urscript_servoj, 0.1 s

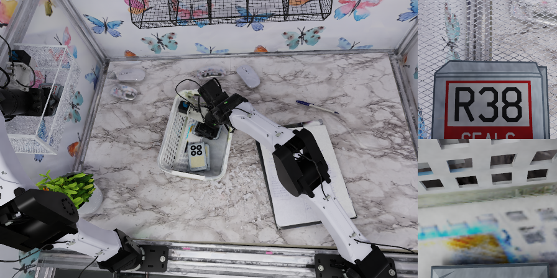R joints 41 152 130 -40 -17 -30, 426 134 17, 14 53 -84, 97 -26 0, 57. L joints 35 99 111 -70 14 32, 360 510 301, 56 11 -82, 1 -99 -13, 65. Camera 0 -5 854, 41 12 -90, 5 -99 -11
servoj([0.7189, 2.6454, 2.2654, -0.7034, -0.3040, -0.5214]) # right
rq_move(101) # right
servoj([0.6049, 1.7275, 1.9451, -1.2167, 0.2379, 0.5604]) # left
rq_move(78) # left

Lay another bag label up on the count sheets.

servoj([0.7180, 2.6324, 2.2647, -0.7256, -0.3054, -0.5213]) # right
rq_move(131) # right
servoj([0.6246, 1.6819, 1.9471, -1.2055, 0.3231, 0.5559]) # left
rq_move(80) # left
